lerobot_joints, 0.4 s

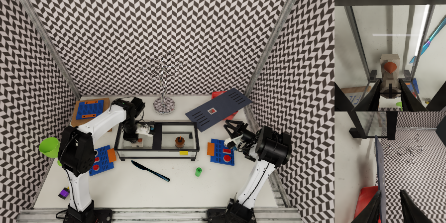R joints -30 126 47 85 -80 -85, 413 -350 123, 64 77 1, -2 1 100, 39. L joints -27 114 96 -71 -1 64, 343 135 104, 1 0 -100, -100 1 -1, 34. Camera -119 -37 889, 63 0 -78, 0 -100 -1
{"right_j1.pos": -29.6, "right_j2.pos": 125.5, "right_j3.pos": 46.5, "right_j4.pos": 85.5, "right_j5.pos": -80.1, "right_j6.pos": -85.2, "right_grip.pos": 41, "left_j1.pos": -26.7, "left_j2.pos": 114.2, "left_j3.pos": 95.8, "left_j4.pos": -70.6, "left_j5.pos": -0.7, "left_j6.pos": 64.3, "left_grip.pos": 35}

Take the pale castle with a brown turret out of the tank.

{"right_j1.pos": -29.6, "right_j2.pos": 125.5, "right_j3.pos": 46.5, "right_j4.pos": 85.5, "right_j5.pos": -80.1, "right_j6.pos": -85.2, "right_grip.pos": 41, "left_j1.pos": -27.3, "left_j2.pos": 110.8, "left_j3.pos": 110.5, "left_j4.pos": -87.2, "left_j5.pos": -0.5, "left_j6.pos": 61.3, "left_grip.pos": 29}
